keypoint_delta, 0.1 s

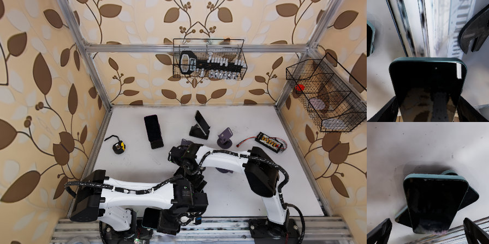R 26 837 331, -6 99 -12, 82 -2 -58, 93. L -66 773 173, -25 96 -7, -9 -9 -99, 71. Camera 885, 0 76 65, 100 0 0

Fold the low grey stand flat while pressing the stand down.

R524458514460480499488516534 L509501517509504540497496458
